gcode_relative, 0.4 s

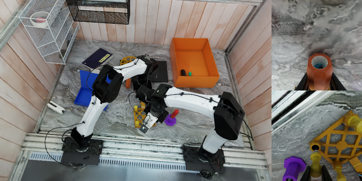R 145 -49 84, 0 0 -100, 54 84 -1, 18. L 317 22 23, -18 -2 -98, 16 -99 -1, 29. Camera -186 33 894, 52 3 -85, 7 -100 1

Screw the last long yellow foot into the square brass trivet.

T1 G91 G1 X-0.6 Y0.4 Z-0.2 A0.1 B-0.1 C0.1 S11.5
T2 G91 G1 X0.0 Y0.0 Z0.0 A0.0 B0.0 C0.0 S0.0
